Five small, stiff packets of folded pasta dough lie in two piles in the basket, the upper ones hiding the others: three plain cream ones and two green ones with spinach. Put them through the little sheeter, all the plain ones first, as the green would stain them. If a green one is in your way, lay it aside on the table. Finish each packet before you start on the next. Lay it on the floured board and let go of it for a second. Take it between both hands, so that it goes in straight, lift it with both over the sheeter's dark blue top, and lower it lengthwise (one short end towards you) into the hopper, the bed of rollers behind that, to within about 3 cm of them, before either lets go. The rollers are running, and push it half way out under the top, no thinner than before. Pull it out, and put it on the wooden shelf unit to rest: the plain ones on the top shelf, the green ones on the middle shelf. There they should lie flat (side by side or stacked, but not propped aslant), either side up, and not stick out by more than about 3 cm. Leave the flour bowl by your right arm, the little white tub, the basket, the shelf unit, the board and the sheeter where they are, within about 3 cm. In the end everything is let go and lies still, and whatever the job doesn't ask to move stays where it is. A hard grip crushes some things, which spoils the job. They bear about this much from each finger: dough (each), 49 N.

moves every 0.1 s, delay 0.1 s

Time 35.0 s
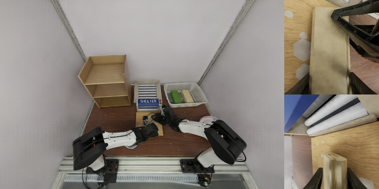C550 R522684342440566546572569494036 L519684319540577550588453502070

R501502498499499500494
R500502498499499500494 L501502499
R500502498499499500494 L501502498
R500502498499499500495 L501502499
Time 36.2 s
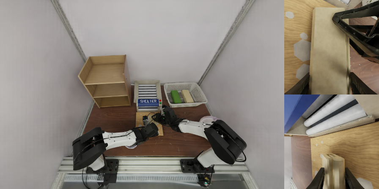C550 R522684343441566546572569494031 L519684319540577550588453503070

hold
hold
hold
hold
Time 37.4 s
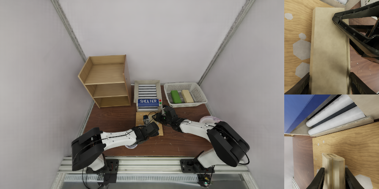C550 R524679342440565547571571493031 L520679318539578549589455502070

R497441502505501509500 L494446504507500509500
R495436503506500510500 L493441505508500510500
R494439509506500510500 L492445510508500510500
R493444512505500510500 L491450514508500510500
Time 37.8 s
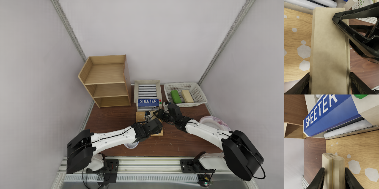C550 R524664343436557551565576496031 L520664319533579552592462500070

R490456521504500509500 L488461523507500509500
R489464529504500509500 L488469531507501509500
R488474537504500508500 L488479538506502507500
R488484543504501506500 L489489542506502507500
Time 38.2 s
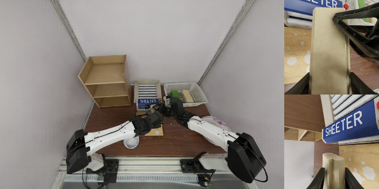C550 R521652351431549553558581500030 L518654327528578556595468498070

R489490545504501505500 L490495544505502506500
R491491546504502504500 L492496545505502505500
R491489547505502504500 L493495547505503505500
R491487548505502504500 L494494548506503505500
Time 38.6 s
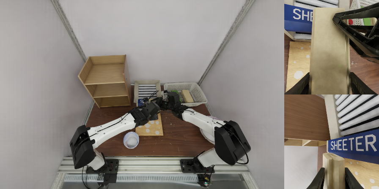C550 R518653364429546553555584501030 L514654340525579556596471497070

R491487549506502505500 L493494548506503505500
R492487548506502505500 L493494547506503504500
R491487548506502505500 L493495547505503504500
R491487548506502504500 L494494547505502504500
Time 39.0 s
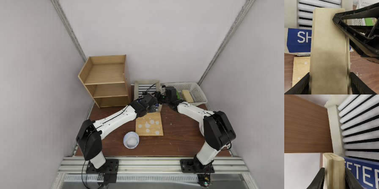C550 R515652378428542554552586502030 L511654354523578558597475496070

R491486548506501504500 L494494548505502503500
R491486548506502504500 L493494546505502503500
R491488547506502505500 L493496545505502503500
R491489547505502505500 L494497545504502503500
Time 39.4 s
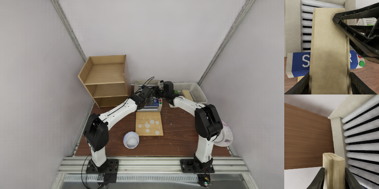C550 R512651393426537556548587505030 L508654369520577561598479494070

R492491547505502505500 L495499545504502503500
R492492547505502505500 L494500545504502503500
R491493545505502506500 L494501543504502503500
R492495545505502506500 L494502543503502504500
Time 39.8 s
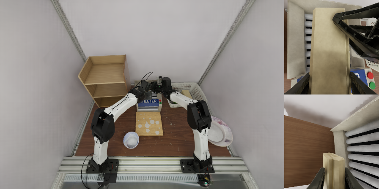C550 R510651407425532558545589508030 L505655384517575564598483493070

R492498541504502506500 L495506539503502503500
R493501537504501506500 L496509535503502503500
R494511527503501504500 L497518524502502502500
R497516520503502504500 L500523518502502501500
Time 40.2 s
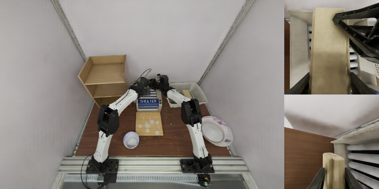C550 R507654418424527559540591510030 L502658395514574566599488492070

R500511513503502503500 L502518511
R501509510504502502500 L503517508503502500500
R501507507505502502500 L504516505503502499500
R501508506505502501500 L504517504503502499500
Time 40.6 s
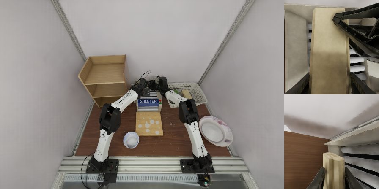C550 R507660420424527559539592509030 L502664397514575565599488492070

R501508505504502501500 L504515503
R500506505504502501500 L503513503
R500504505504502501500 L503512503
R500506505504502501500 L502513503
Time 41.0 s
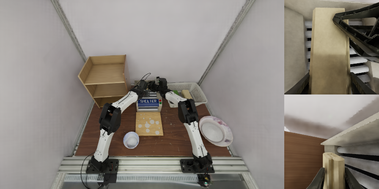C550 R507663420424526559539592510030 L502668397515574566599488491070

R500505505504502501500 L503512502
R500506505504502501500 L502513502
R500507505504502501500 L503513502
R500506505503502501500 L502513502
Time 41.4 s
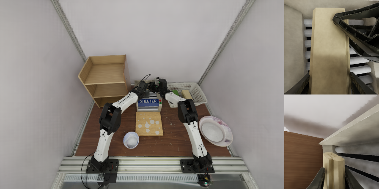C550 R507665420423526559539592510030 L502670397515574566599488491070

R500504505503502501500 L502510502
R500502505503502501500 L502508503
R500500505503502501500 L502507502
R500500504503502501500 L502507502
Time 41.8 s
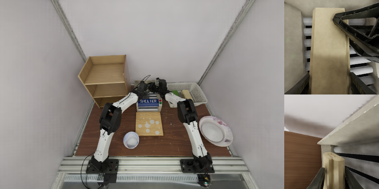C550 R507666420423526559539592510030 L502671397515574566599488491070

R500500504503502501500 L502506502
R500500504503502501500 L502506502
R500499504 L502504502
R500497503 L501503501
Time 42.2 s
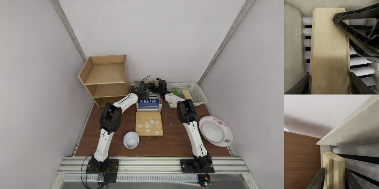C550 R507667421424525560538592511030 L502672398515573567599489490070

R500496502
R500495501
R500496500
R499497500 L500501498
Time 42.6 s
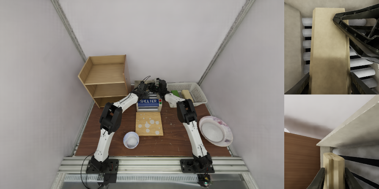C550 R507667421424524561538592512029 L502672398515572567599488490070

R499497500 L500501498
R499497500 L500501498
R500497500 L500501498
R500497500 L500501498
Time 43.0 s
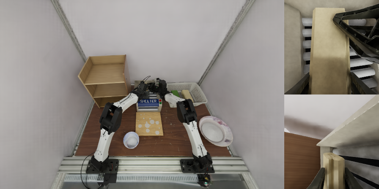C550 R508667421424524561538592512029 L502672398515572567599488490070

R499497500 L500501498
R500497500
R499497500
R499498500
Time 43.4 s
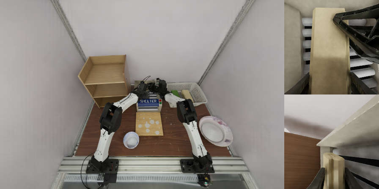C550 R508667421424524561538592512029 L502672398515572567599488490070

R499498500
R499497499
R500498500
R499498500
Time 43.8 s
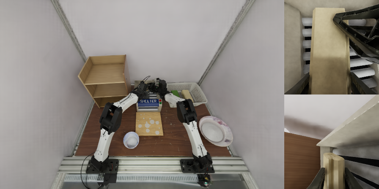C550 R507667421424524561538592512029 L502672398516572567599488491070

R499498500
R500498500
R500498500
R500498500
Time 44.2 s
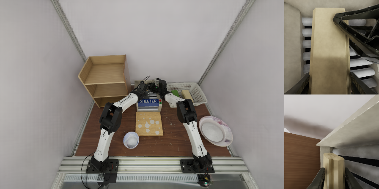C550 R507667421424524561538592512029 L502672398516572567599487491070

R500498500
R500497500
R500497500
R500497500
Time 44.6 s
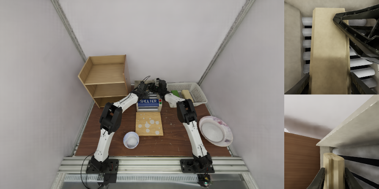C550 R507668421424524561538592512029 L502672398516573567599487491070

R500497500
R500497500
R500497500
R500497500
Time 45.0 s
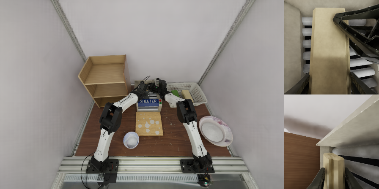C550 R507668421424524561538592512029 L502672398516573567599487491070

R500497500
R500498500
R500497500
R500497500
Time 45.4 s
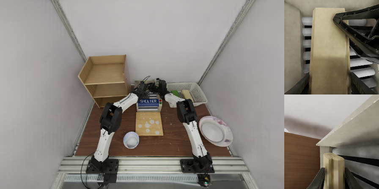C550 R507668421424524561538592512029 L502672398516573567599487491070

R500498500
R500498500
R500498500
R500498500
R500498500
R500498500
R500498500
R500498500
R500498500
hold
R500498500
hold
R500498500
R500498500
R501498500500500500514
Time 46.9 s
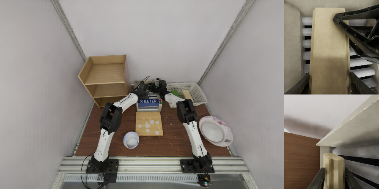C550 R507668421424524561538592512029 L502672398516573567599487491070

R501498500500500500509
R505497501
R509495502 L501496503
R517491502 L501496503502499498516
